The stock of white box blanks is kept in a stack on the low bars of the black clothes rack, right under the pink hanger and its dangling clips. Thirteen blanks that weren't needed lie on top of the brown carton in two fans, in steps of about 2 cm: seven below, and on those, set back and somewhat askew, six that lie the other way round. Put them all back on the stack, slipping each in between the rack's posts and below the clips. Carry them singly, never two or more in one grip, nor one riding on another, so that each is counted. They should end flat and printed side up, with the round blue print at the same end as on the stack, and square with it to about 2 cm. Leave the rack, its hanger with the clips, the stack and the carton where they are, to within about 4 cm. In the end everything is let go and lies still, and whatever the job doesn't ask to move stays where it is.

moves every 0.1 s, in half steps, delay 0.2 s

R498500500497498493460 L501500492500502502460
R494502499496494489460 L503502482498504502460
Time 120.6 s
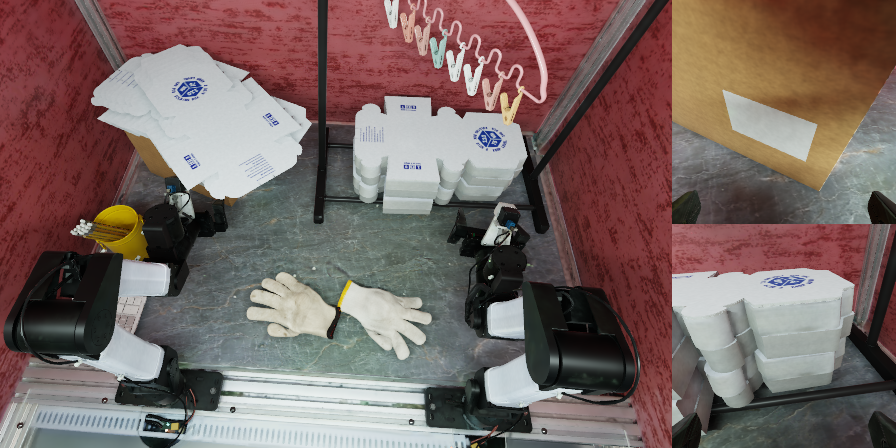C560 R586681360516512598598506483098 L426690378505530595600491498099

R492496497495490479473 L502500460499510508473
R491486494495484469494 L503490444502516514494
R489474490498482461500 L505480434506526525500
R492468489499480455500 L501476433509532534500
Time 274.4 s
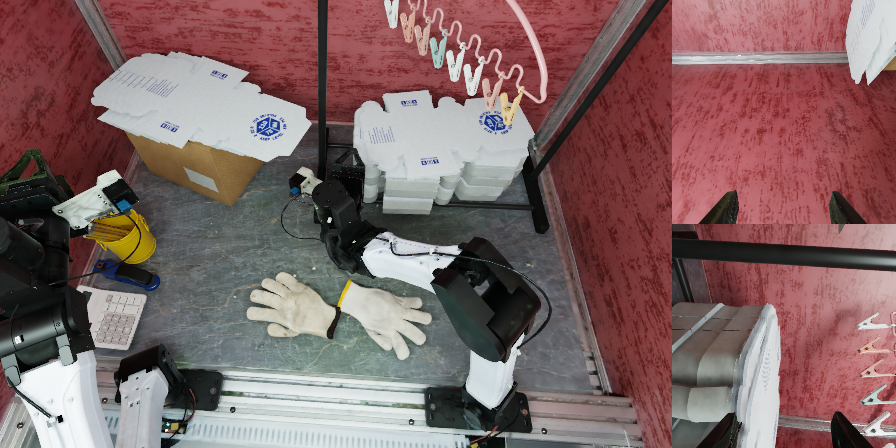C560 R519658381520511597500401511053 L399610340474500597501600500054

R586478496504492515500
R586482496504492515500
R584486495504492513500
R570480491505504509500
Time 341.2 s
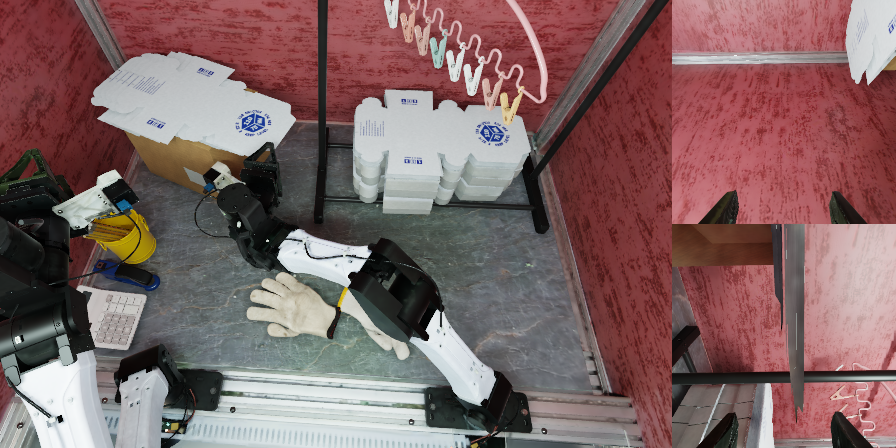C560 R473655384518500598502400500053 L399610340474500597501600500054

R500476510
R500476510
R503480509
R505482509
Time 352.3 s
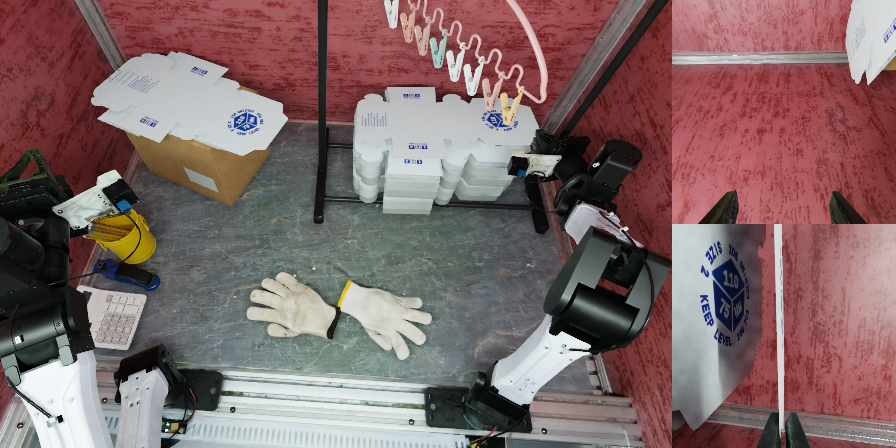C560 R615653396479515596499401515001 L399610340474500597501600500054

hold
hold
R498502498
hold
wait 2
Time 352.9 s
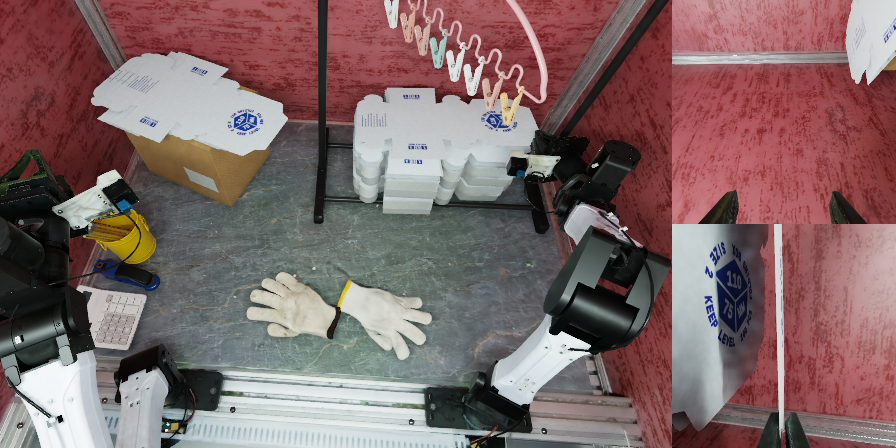C560 R615654396479516596499401516001 L399610340474500597501600500054

hold
hold
hold
hold
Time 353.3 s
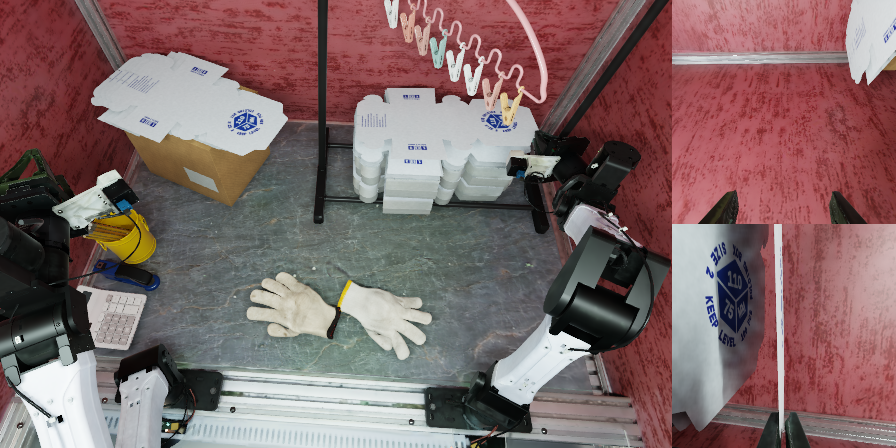C560 R615653396479515596499401515001 L399610340474500597501600500054

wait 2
R500500500500498500540
R500500500500500500540
R500500500500500498539
R500500500500500498514
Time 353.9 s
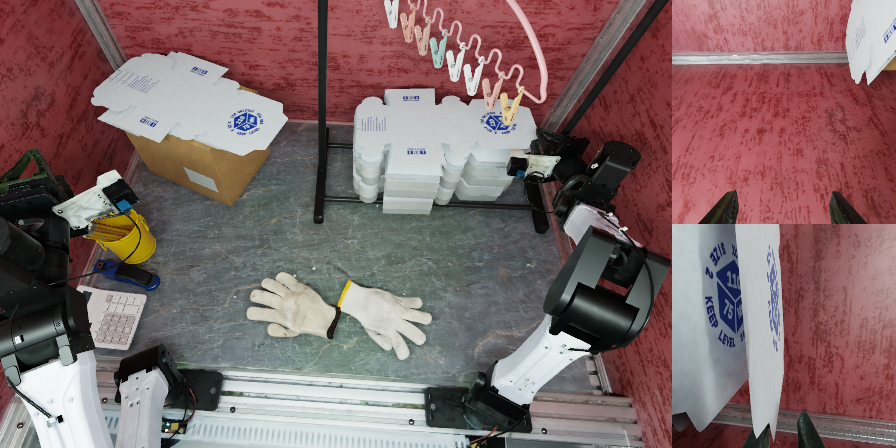C560 R615653396479515596499401515039 L399610340474500597501600500054

R500500500500500498508
hold
hold
hold
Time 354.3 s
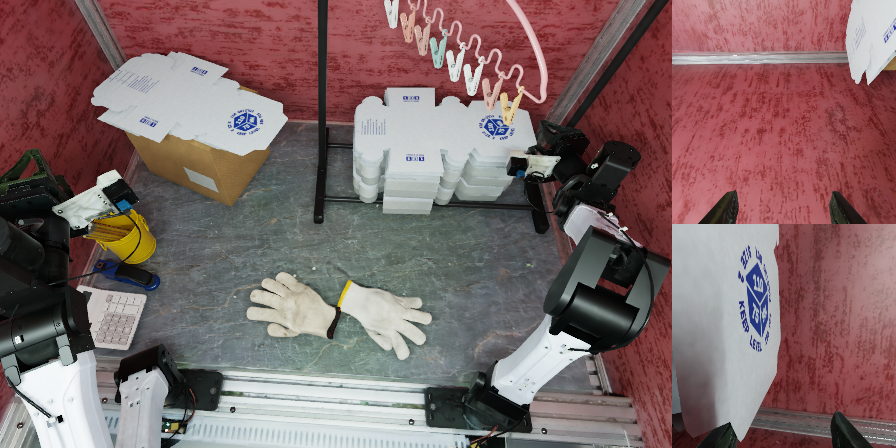C560 R615653396479515596499401515053 L399610340474500597501600500054

R498514498483500503500
R496530497466500509500
R494534497452500510500
R494524497448500508500
R495514495447500504500
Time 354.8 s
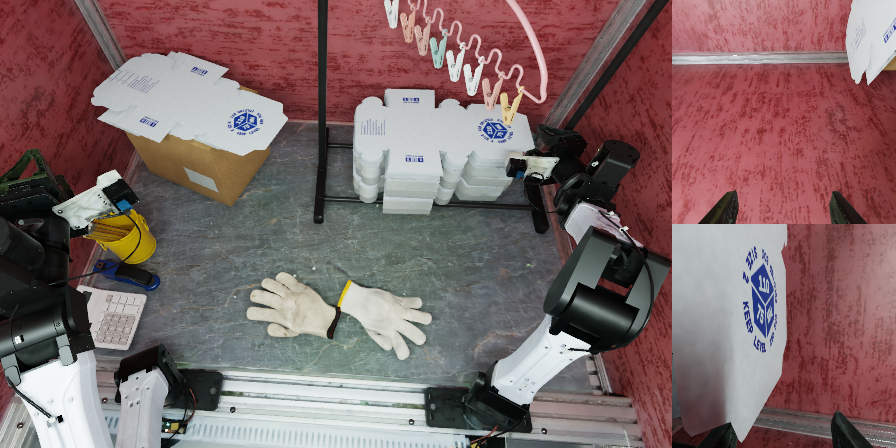C560 R615657396478525594502403526053 L399610340474500597501600500054

R496514489445500503500
R498510486457498501500
R503510480467496501500
R506508462486496502500
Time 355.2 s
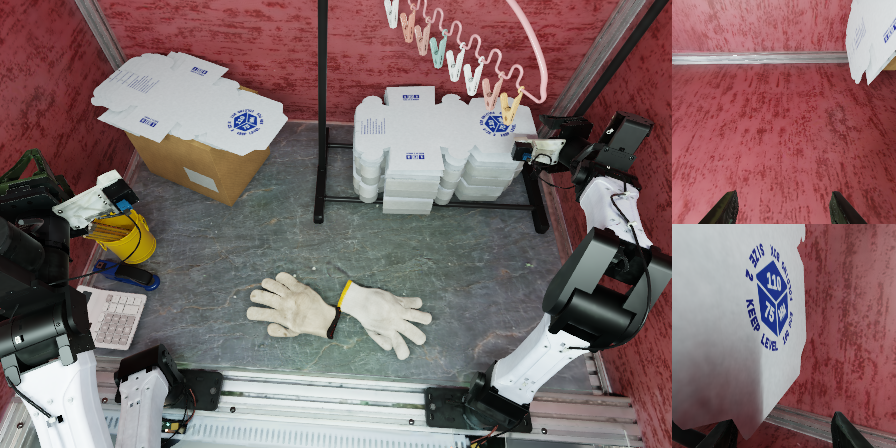C560 R615651398479541589500409542053 L399610340474500597501600500054

R514494454500496502500
R513480443512500502500
R510452437522500502500
R488428445529500499500
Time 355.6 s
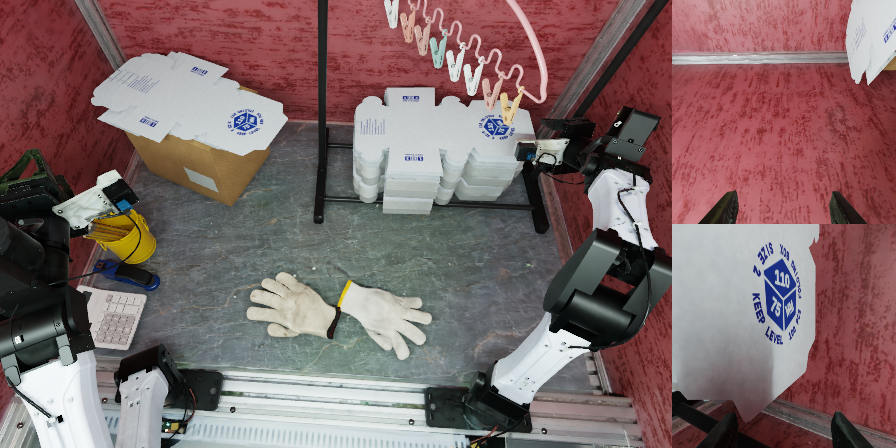C560 R617655392479547586502412548053 L399610340474500597501600500054

R473420455531502499500
R452436460526504500500
R439452462522506502500
R428464468518510501500
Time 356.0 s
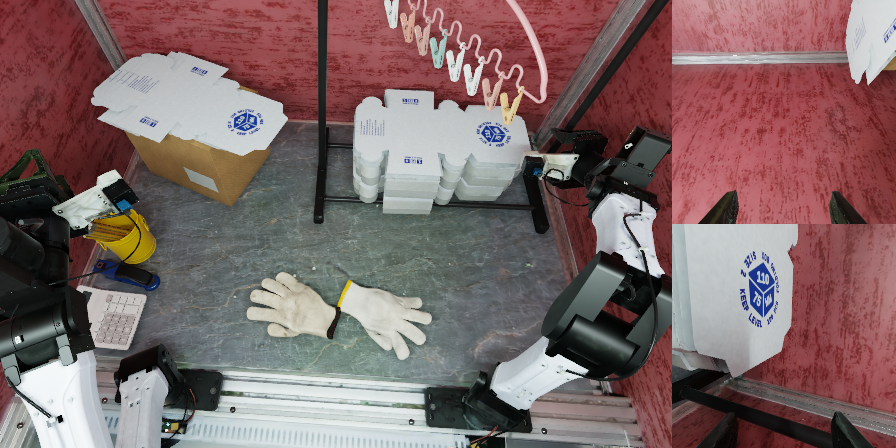C560 R615648383482537591502408538053 L399610340474500597501600500054

R423470475516512501500
R425472478516514503500
R429476478514516502500
R432480481514516502500
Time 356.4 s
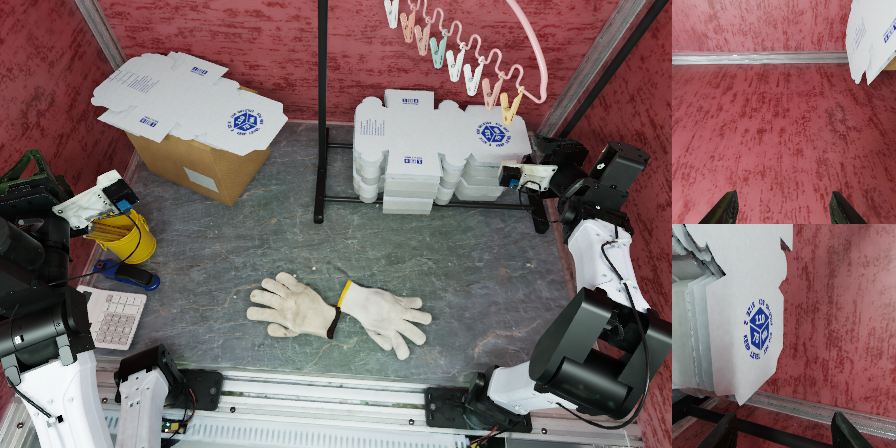C560 R601647378483532593502406533053 L399610340474500597501600500054

R434480483514516502500
R435480486514518502500
R437480486512518502500
R435480488514518502500
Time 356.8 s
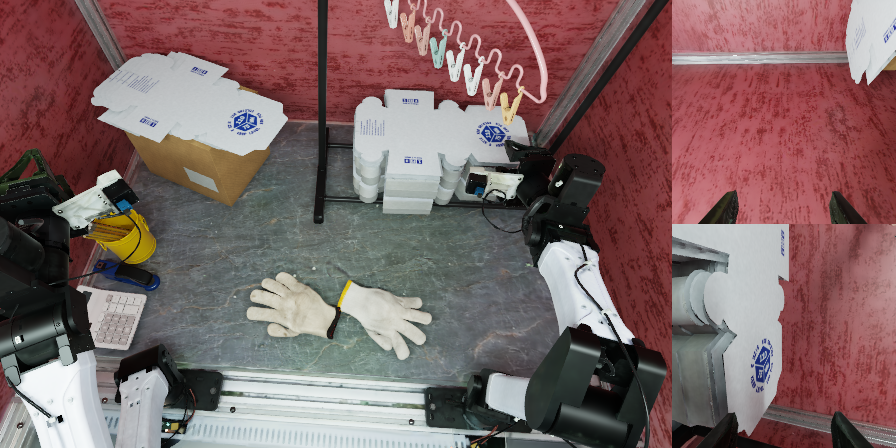C560 R586647375486528595503404529053 L399610340474500597501600500054

R435480488514520502500
R439482488514520504500
R441480489514520504500
R443476491515520505500
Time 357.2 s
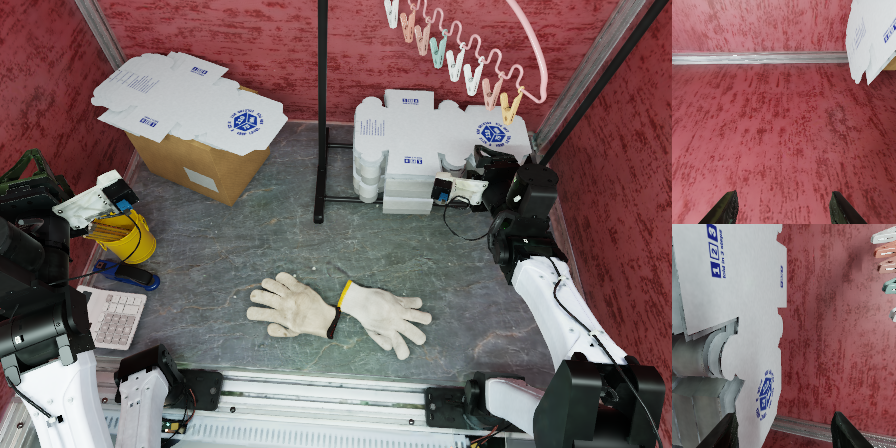C560 R571648373488526596503404526053 L399610340474500597501600500054

R443476491515520505500
R442476493515520505500
R442478495515520505500
R441484499514520504500
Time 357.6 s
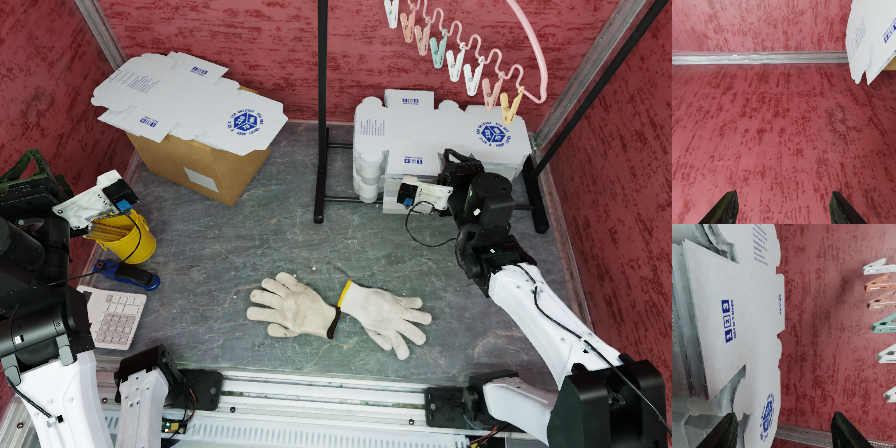C560 R557647371491522597503403522053 L399610340474500597501600500054

R439492502511520506500
R439494504509520506500
R438484506513520506500
R436474508515518506500
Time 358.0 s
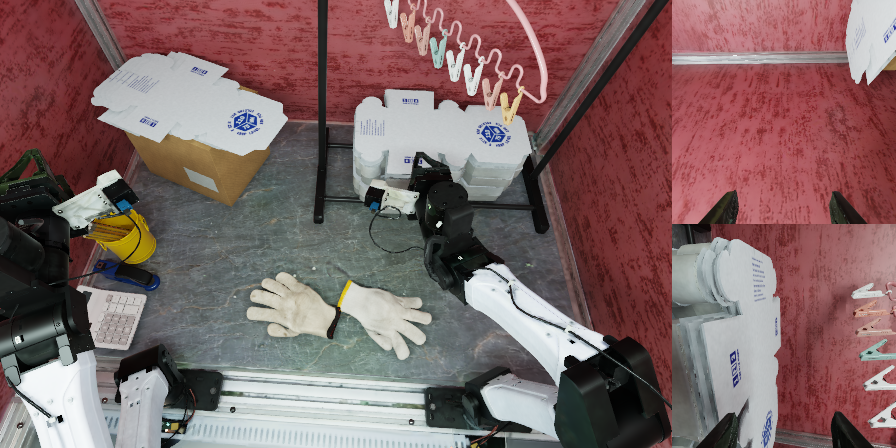C560 R543650369494520598503402520053 L399610340474500597501600500054

R434466510517518509500
R432466509517518509500
R430470509517518509500
R430476509515518508500
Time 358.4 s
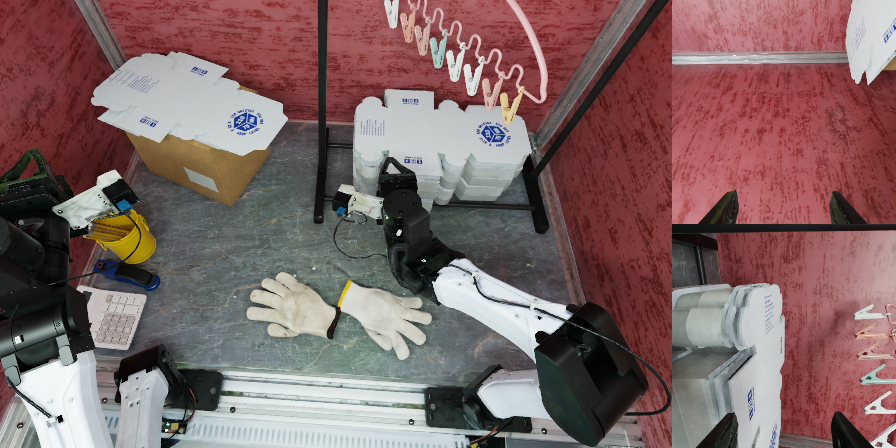C560 R529651369498517599502401517053 L399610340474500597501600500054

R430480509515518508500
R430480509515518508500
R428482509513516508500
R428484509513516508500
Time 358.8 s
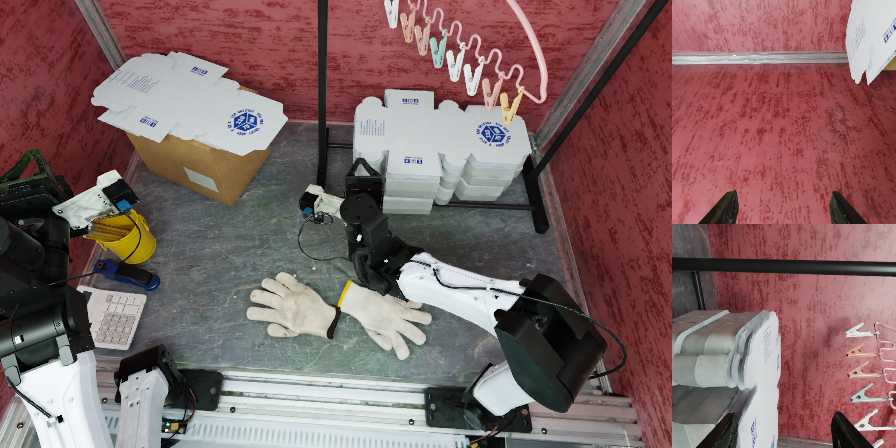C560 R515652369502513599501401513053 L399610340474500597501600500054

R426486508511516508500
R424490506511516508500
R426492506509516506500
R426496504509516506500
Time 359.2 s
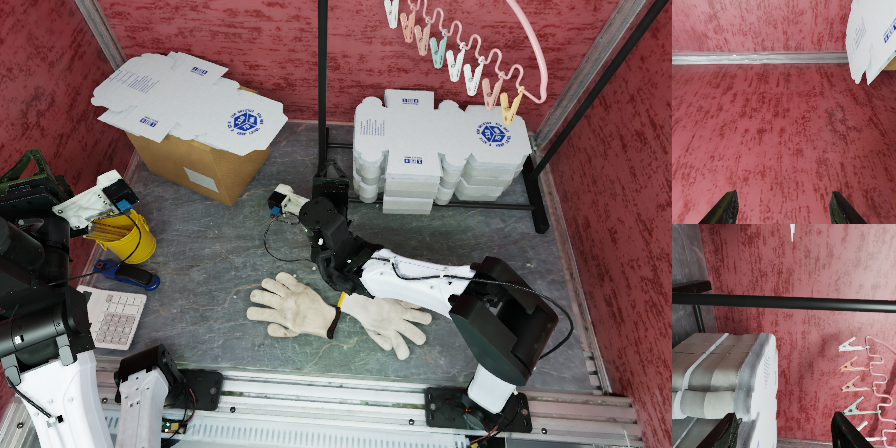C560 R501653370506509599501400509053 L399610340474500597501600500054

R426496504510516504500
R424500504508516501500
R425502502508516499500
R424502504506516499500
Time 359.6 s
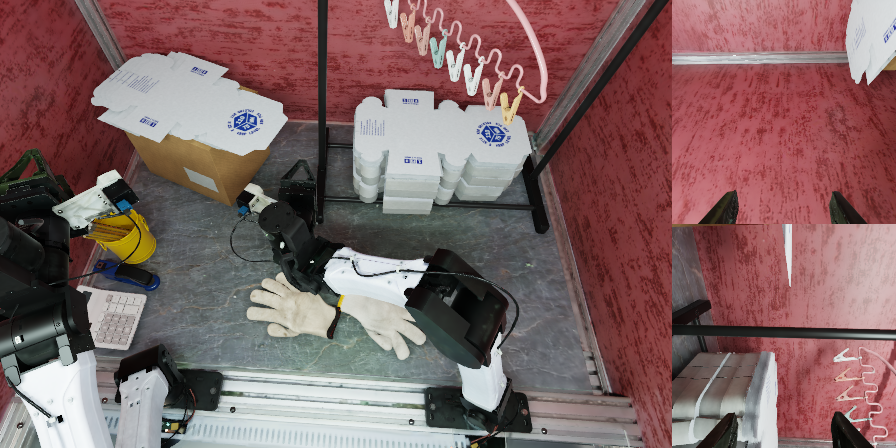C560 R487654370510506599503400505053 L399610340474500597501600500054

R426506504507514497500
R434506508505512497500
R444510509503510496500
R459510518501508496500
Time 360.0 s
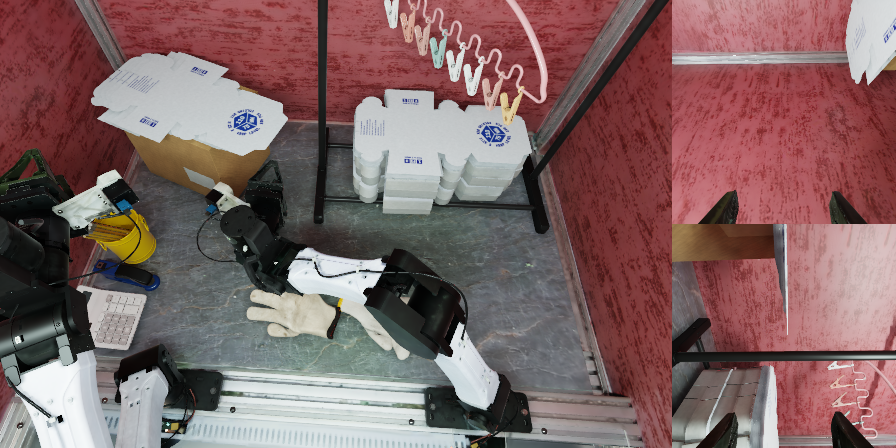C560 R473655371514502599504400501053 L399610340474500597501600500054

R471508528501504496500
R489508545499504494500
R501508557499502494500
R504510549
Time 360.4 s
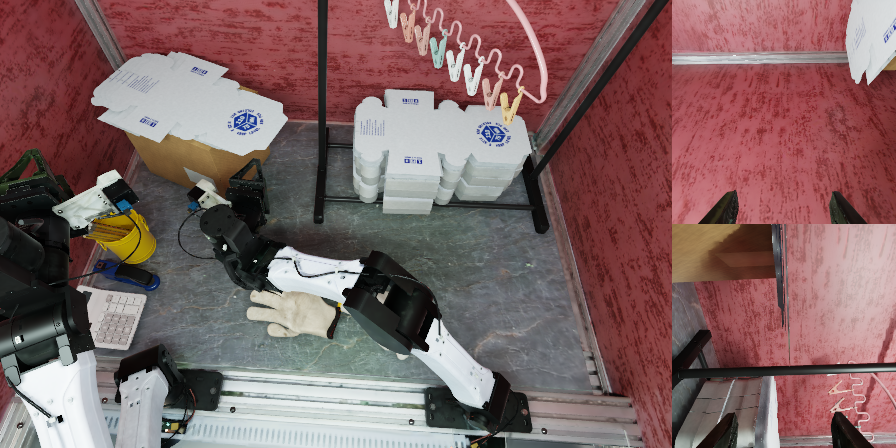C560 R466655373515500599505400499053 L399610340474500597501600500054

R510506552
R505504545499500496500
R498502538
R500504536
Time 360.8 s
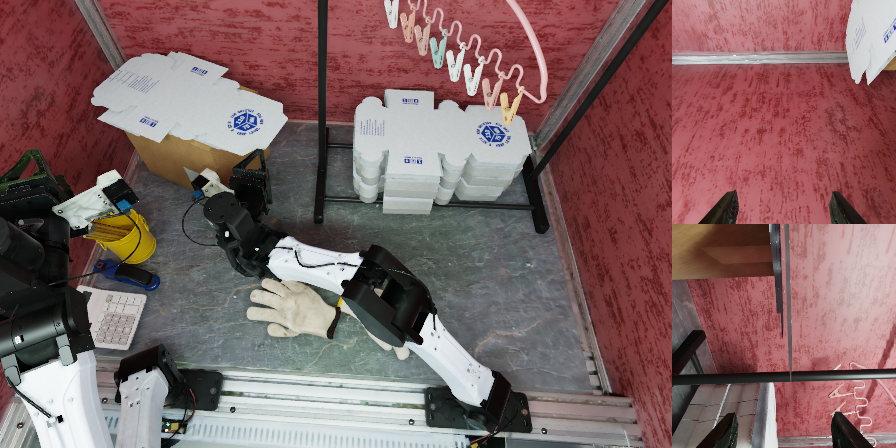C560 R468655380518500598504400499053 L399610340474500597501600500054

R501506535
R501506533
R500496526499500496500
R499488518
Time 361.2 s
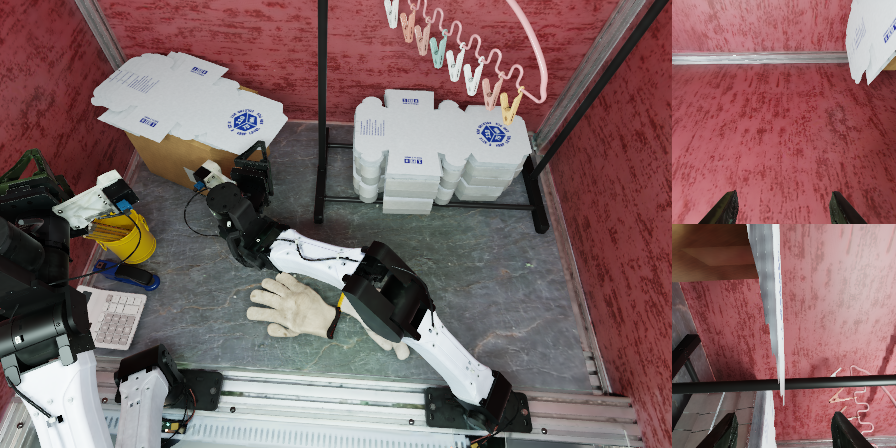C560 R469653384518499598505400498053 L399610340474500597501600500054

R496490514
R496498512
R498502510
R498506510
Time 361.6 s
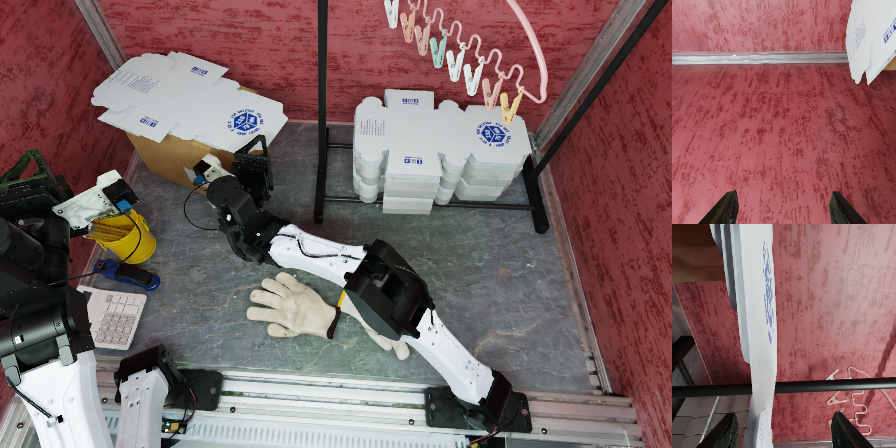C560 R469651385518499598505400498053 L399610340474500597501600500054

R498506510
R498506510
R498504510
R499506508
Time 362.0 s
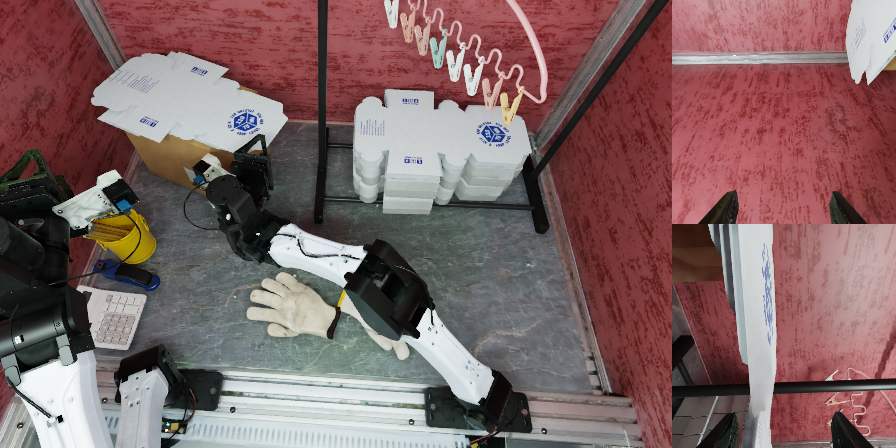C560 R469651385518499598504400499053 L399610340474500597501600500054

R499506506
R500504502
hold
hold
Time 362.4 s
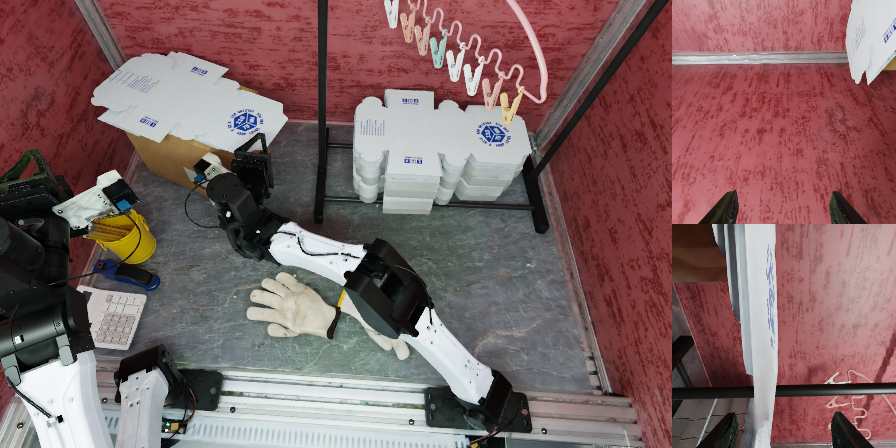C560 R469652386518500598502400499053 L399610340474500597501600500054

hold
R500498498500500502460
R500498498500500502460
R500498498500500502464
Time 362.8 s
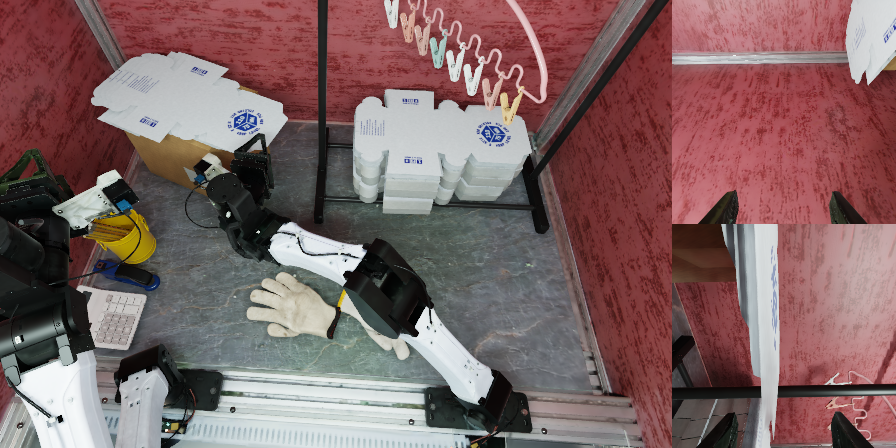C560 R469652386517500598502400499036 L399610340474500597501600500054

R500496498500500502485
hold
R500496498
R500494500
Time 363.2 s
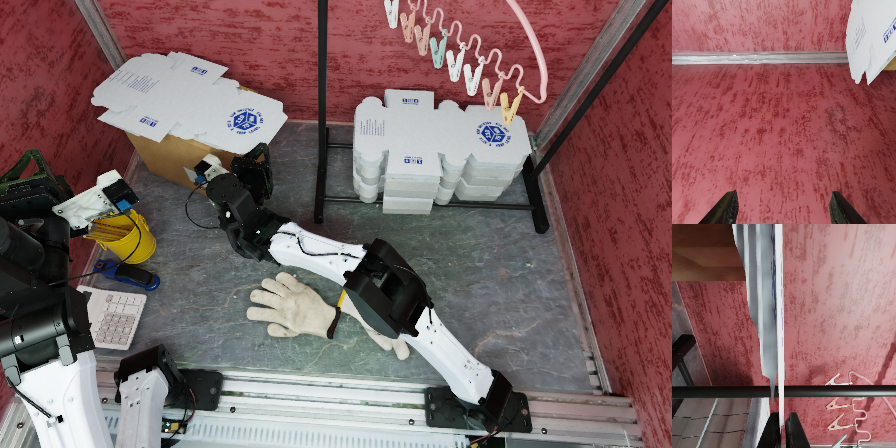C560 R469653386518500598502400500001 L399610340474500597501600500054

R500494500
R500494500
R500494498
R500494498
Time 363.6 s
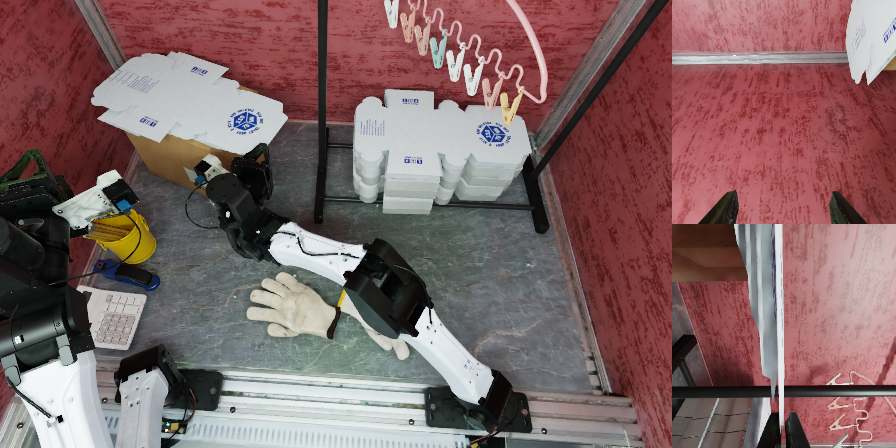C560 R469653386518501598502400500001 L399610340474500597501600500054

R500494500
R500494500
R500494500
R500496498
R500496498
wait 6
R502490500
R502484500
R501462494
R502438490502500502499
R501416480503500507499
R507402471507498509499
R513406458506494511499
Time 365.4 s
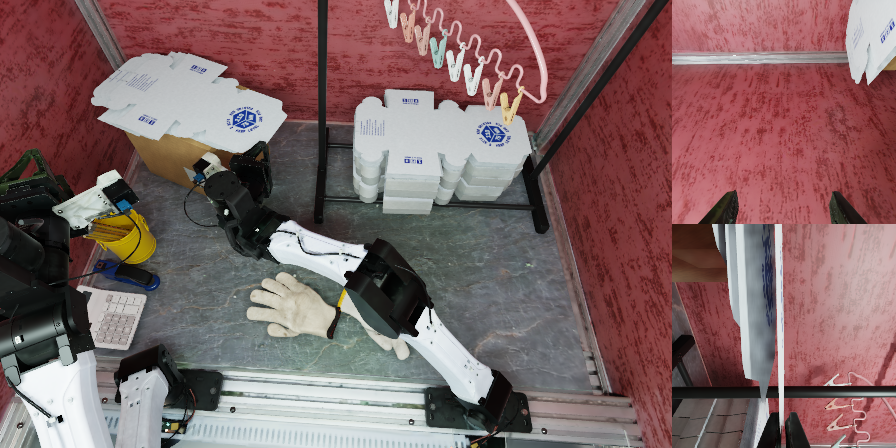C560 R469650386518501598502400500001 L399610340474500597501600500054

R518418448506492511499
R533446445505488507499
R543470448503484505499
R556486456504482503499
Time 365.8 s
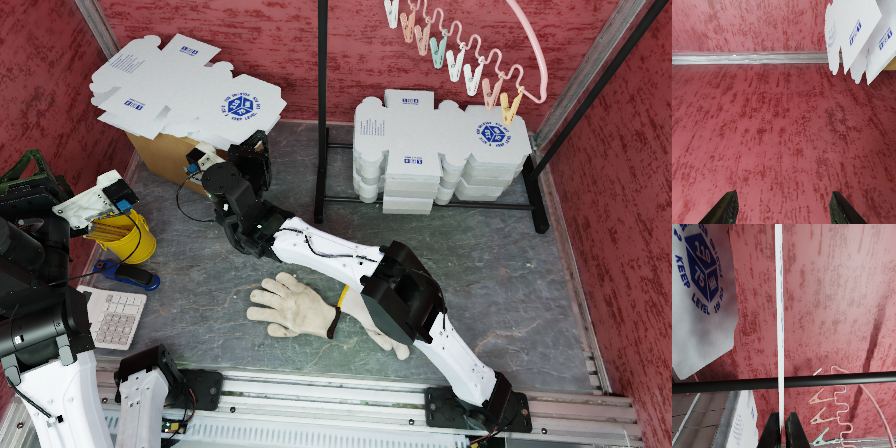C560 R472637380515499599507400498001 L399610340474500597501600500054

R561484461504480503499
R566480466505480505499
R568480466505478505499
R575482474505480505499
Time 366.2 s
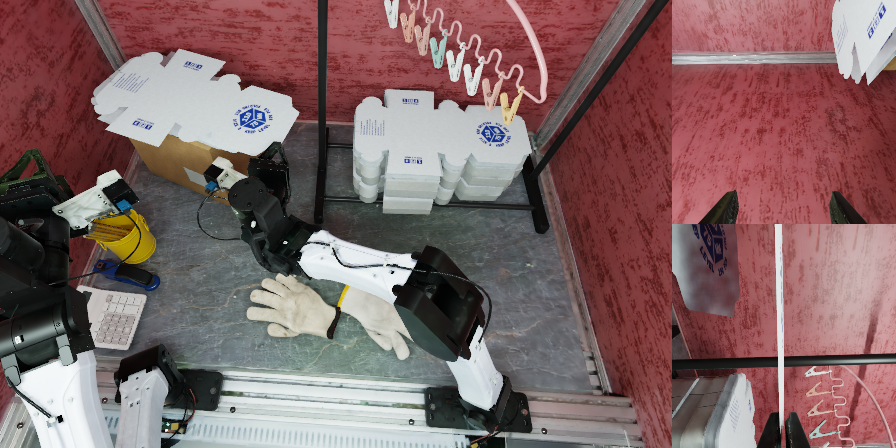C560 R481638372506500600504400500001 L399610340474500597501600500054

R577488476504480503499
R573492475504480503499
R571496473502478500499
R569498473502478500499
